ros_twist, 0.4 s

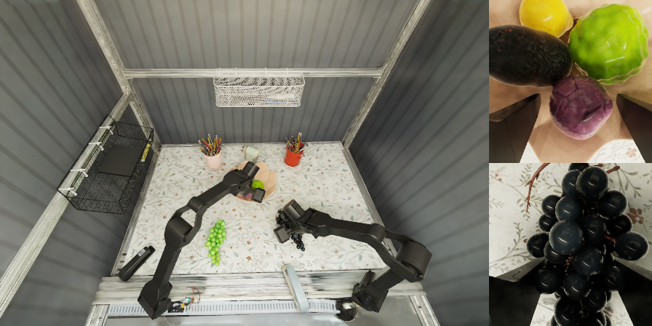R 270 -141 22, 35 18 -92, 46 -89 0, 54. L 428 44 62, 36 -16 -92, -43 -90 -1, 71. Camera -69 56 898, 63 -1 -78, -3 -100 -1

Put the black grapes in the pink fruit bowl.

right_twist: {linear: {x: 0.001, y: -0.001, z: 0.000}, angular: {x: 0.00, y: 0.01, z: 0.00}}
right_gripper: {position: 0.018}
left_twist: {linear: {x: 0.000, y: -0.001, z: -0.002}, angular: {x: 0.00, y: -0.01, z: 0.00}}
left_gripper: {position: 0.070}
